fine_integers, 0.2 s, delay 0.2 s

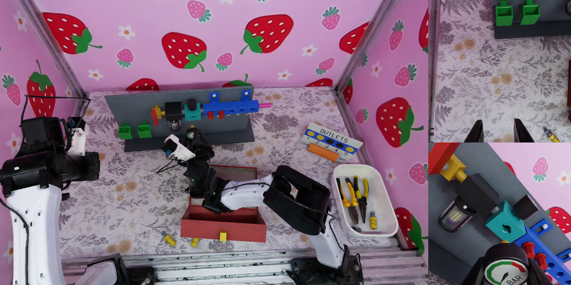R 385 76 188, 100 7 1, 4 -69 72, 41. L 251 342 262, 50 0 -87, -1 -100 -1, 29. Camera -90 42 874, 55 -4 -84, -5 -100 1
38525,7622,18816,17229,8164,18028,4121,25127,34237,26246,-30296,193,-8101,2884

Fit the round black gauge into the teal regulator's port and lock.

40732,7573,18698,17214,7700,18230,0,25127,34236,26246,-30296,193,-8101,2998
